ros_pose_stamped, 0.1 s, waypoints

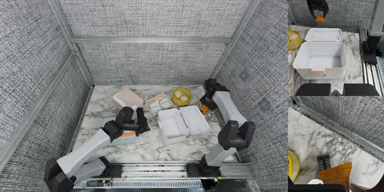R 363 -382 179, 28 -47 -83, -84 -54 2, 59. L 180 37 218, 15 -89 -43, -98 -17 2, 0. Camera -121 66 900, 63 -1 -77, -1 -100 0
right_pose: {position: {x: 0.3628, y: -0.3822, z: 0.1794}, orientation: {x: 0.840, y: -0.459, z: 0.248, w: 0.146}}
right_gripper: {position: 0.0586}
left_pose: {position: {x: 0.1798, y: 0.0367, z: 0.2185}, orientation: {x: 0.651, y: -0.540, z: 0.404, w: 0.348}}
left_gripper: {position: 0.0000}

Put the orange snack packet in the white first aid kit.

right_pose: {position: {x: 0.3502, y: -0.3508, z: 0.1816}, orientation: {x: 0.880, y: -0.385, z: 0.245, w: 0.133}}
right_gripper: {position: 0.0568}
left_pose: {position: {x: 0.1798, y: 0.0364, z: 0.2184}, orientation: {x: 0.650, y: -0.540, z: 0.407, w: 0.347}}
